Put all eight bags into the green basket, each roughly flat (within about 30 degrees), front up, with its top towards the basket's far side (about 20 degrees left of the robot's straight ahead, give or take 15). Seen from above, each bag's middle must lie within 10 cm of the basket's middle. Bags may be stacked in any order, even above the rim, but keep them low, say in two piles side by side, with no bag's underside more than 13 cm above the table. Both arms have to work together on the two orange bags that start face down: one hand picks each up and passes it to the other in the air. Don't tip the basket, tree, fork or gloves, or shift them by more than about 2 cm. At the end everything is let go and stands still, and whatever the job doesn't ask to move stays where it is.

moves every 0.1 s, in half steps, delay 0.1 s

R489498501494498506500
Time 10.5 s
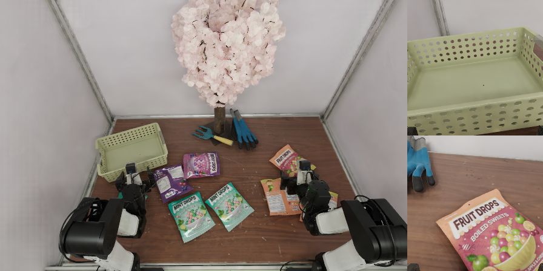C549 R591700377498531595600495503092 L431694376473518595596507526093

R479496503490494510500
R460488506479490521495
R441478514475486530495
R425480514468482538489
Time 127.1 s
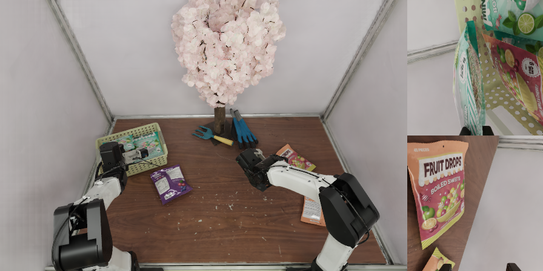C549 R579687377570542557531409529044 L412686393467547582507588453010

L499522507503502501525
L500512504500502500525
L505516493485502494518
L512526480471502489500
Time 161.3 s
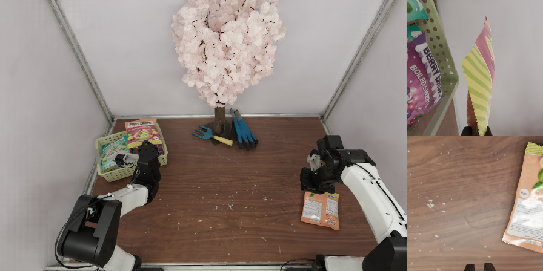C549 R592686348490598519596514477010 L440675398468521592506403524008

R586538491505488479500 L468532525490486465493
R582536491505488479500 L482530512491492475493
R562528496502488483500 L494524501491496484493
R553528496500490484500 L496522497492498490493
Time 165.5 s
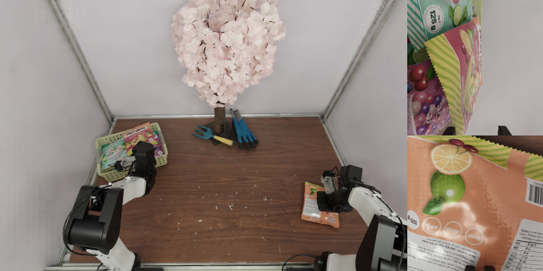C549 R615714345504597525599499488010 L435685400465534587481406529033

R476520536 L516480450477502496500
R473520533 L515466453481502499500
R465522535497502506500 L512458452484502500500
R458522537495502507500 L511464453482500501500
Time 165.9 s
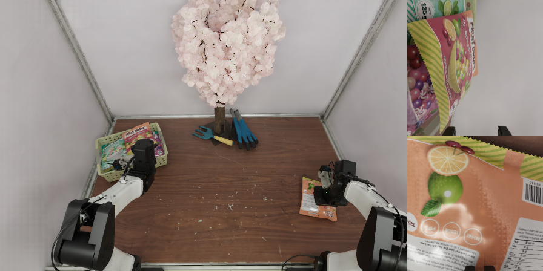C549 R614714352507596526599496488010 L438675396467537587479407531033

R451522543495502507500 L506492458480500502500
R449522544493502508500 L504514466480500502500
R448522542491502509500 L501532472482500501500
R449522540491502509500 L501536477483500502500
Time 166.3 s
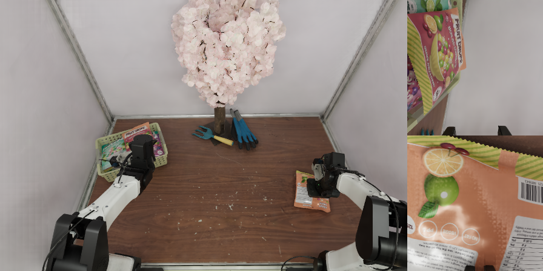C549 R610714360508596528599495489010 L439670393467538586478408533033

R448522538491502509500 L503528480487500501500
R447524536491502509500 L501526481488500502500
R448524538491502509500 L502524483489500501500
R448524538491502509500 L499516487492500502500
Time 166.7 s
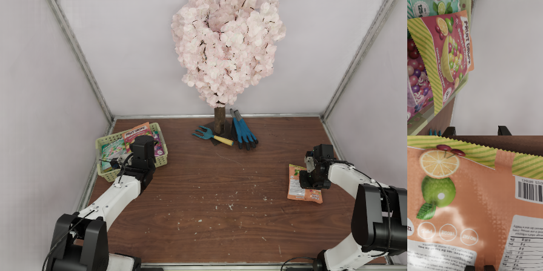C549 R606714369507596528599496489010 L439672392467542585479409536033

R450524537489504509500 L499512489
R450524537489502509500 L499510494
R450524537488502507500 L498508496
R450524534488502507500 L500504500
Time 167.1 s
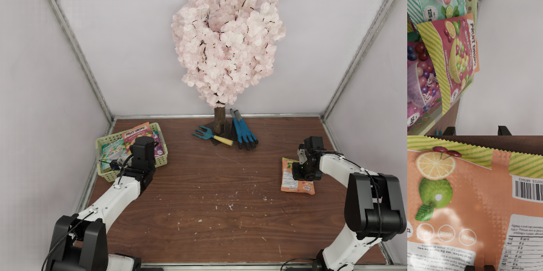C549 R601714378506596529599497488010 L439673390467544584479410539033

R450524534489502506500
R450526534489502506500
R454526528489502506500
R458526523489502506500
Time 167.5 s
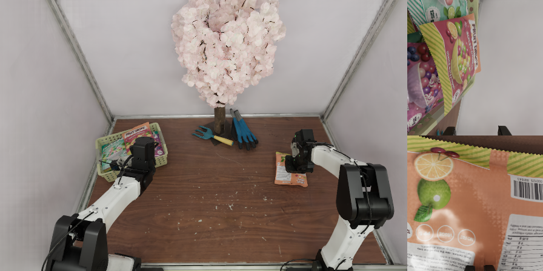C549 R596714386506596529599498488010 L439673390467544583479410539033

R467522507489502504500
R474518494489502504500
R479488487489502504500
R479458487489500504500
